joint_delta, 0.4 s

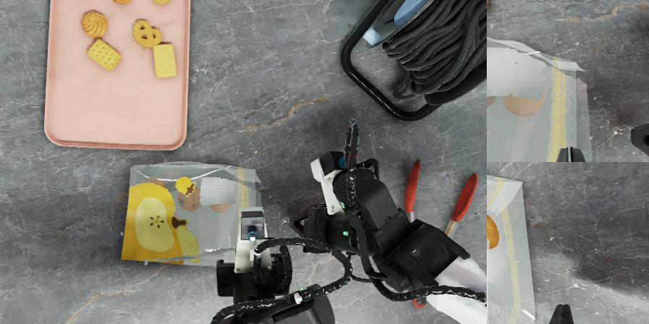R joints 37 97 56 -28 -18 41, 259 -50 42, 10 43 -90, 0 -90 -43, 0. L joints -63 90 47 -14 -33 -57, 241 32 69, 68 -14 -72, 1 -98 20, 2. Camera 293 209 854, 8 -21 -98, -1 -98 20

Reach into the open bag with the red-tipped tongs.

R486328400458622511500 L500483496513505488498
